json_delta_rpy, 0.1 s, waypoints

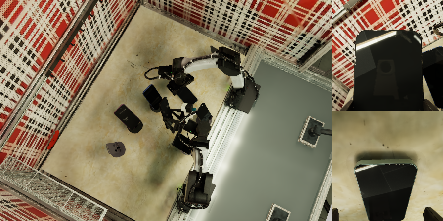R 290 -167 54, -14 6 -99, -39 -92 0, 93. L 258 42 241, 100 -1 -2, -2 -83 -55, 71. Camera 125 331 1563, 11 -22 -97, -89 -46 0

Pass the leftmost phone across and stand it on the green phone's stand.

{"right": {"position": {"x": -9.5, "y": 9.1, "z": 38.6}, "rotation": {"roll": -0.8, "pitch": -0.5, "yaw": 0.2}}, "left": {"position": {"x": 0.2, "y": 0.2, "z": -0.3}, "rotation": {"roll": 0.0, "pitch": -0.1, "yaw": 0.5}, "grip": 0.33}}
